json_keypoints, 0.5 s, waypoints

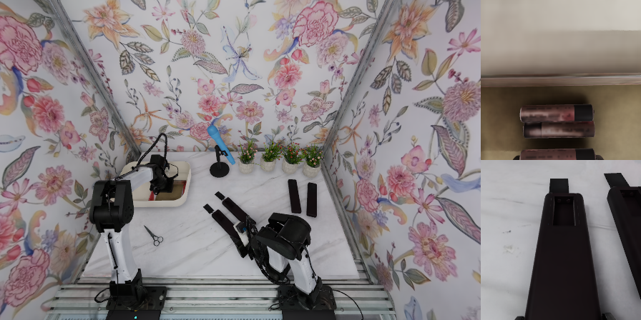R 232 -50 21, 66 64 -38, 69 -72 -1, 47. L 463 315 27, 27 2 -96, 1 -100 -2, 44. Camera -112 -68 870, 68 0 -73, 0 -100 0
{"right": {"points": [151.7, -127.1, 66.7, 208.3, -25.8, 21.5, 254.7, -74.0, 20.9]}, "left": {"points": [430.2, 312.6, 142.6, 463.5, 283.4, 26.7, 462.6, 347.1, 27.9]}}

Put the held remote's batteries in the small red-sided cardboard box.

{"right": {"points": [150.6, -127.8, 66.9, 221.8, -42.0, 21.2, 237.3, -57.8, 21.1]}, "left": {"points": [431.8, 312.5, 146.0, 467.7, 284.3, 31.3, 466.4, 342.1, 31.3]}}
